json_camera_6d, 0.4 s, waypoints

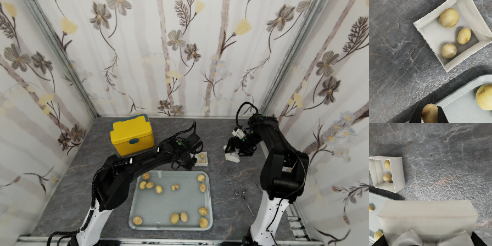R 246 153 799, -43 60 67, 90 30 31, 72. L 17 210 807, 17 47 87, 82 42 -39, 15. Camera 803, 1 -68 -73
{"right": {"position": [0.246, 0.153, 0.799], "rotation": [0.018, -0.743, 0.669, 0.901, 0.303, 0.311], "gripper": 0.072}, "left": {"position": [0.017, 0.210, 0.807], "rotation": [0.546, -0.777, 0.312, 0.820, 0.419, -0.391], "gripper": 0.015}}

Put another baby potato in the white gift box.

{"right": {"position": [0.246, 0.152, 0.799], "rotation": [0.018, -0.743, 0.669, 0.900, 0.304, 0.312], "gripper": 0.069}, "left": {"position": [0.062, 0.173, 0.832], "rotation": [0.641, -0.761, 0.101, 0.702, 0.529, -0.476], "gripper": 0.011}}
